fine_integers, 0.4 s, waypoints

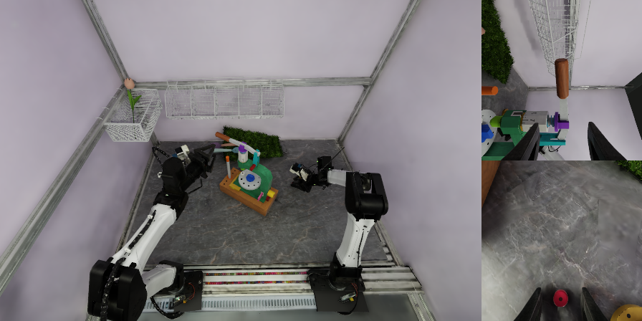R 440 -229 17, 36 61 -71, 87 -50 0, 36. L 378 155 337, 82 -57 -1, 0 -3 100, 45. Camera -113 59 888, 63 -1 -78, -2 -100 0
43960,-22944,1711,-22488,-12987,-9352,3616,37758,15528,33739,14603,7408,7687,4535

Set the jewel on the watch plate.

43934,-22897,1769,-22388,-13010,-9424,2761,37771,15491,33756,14627,7346,7654,4616
